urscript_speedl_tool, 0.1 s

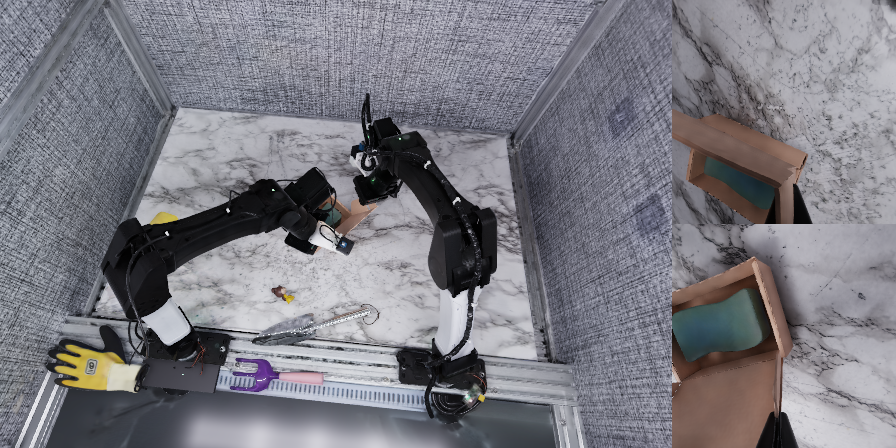R 82 791 479, -31 95 7, 87 26 42, 1. L -25 785 364, 35 93 10, -45 26 -85, 2. Camera 915, 1 89 46, 100 -2 0

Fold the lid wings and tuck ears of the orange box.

speedl(in_tool([-0.001, -0.015, 0.005, -0.10, -0.03, -0.57]), a=5) # right
rq_move(255) # right
speedl(in_tool([-0.004, -0.007, -0.001, -0.32, 0.10, 0.46]), a=5) # left
rq_move(255) # left
